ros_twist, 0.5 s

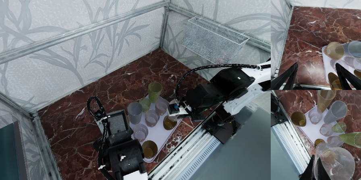R 128 -24 232, 27 32 -91, 89 -45 10, 9. L 245 259 227, 59 5 -81, 9 -100 0, 94. Camera 46 284 759, 47 -37 -80, -61 -79 0

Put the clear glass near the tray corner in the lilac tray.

right_twist: {linear: {x: -0.018, y: 0.119, z: -0.119}, angular: {x: 0.01, y: 0.02, z: 0.15}}
right_gripper: {position: 0.004}
left_twist: {linear: {x: 0.001, y: -0.001, z: 0.000}, angular: {x: 0.00, y: 0.00, z: -0.01}}
left_gripper: {position: 0.095}
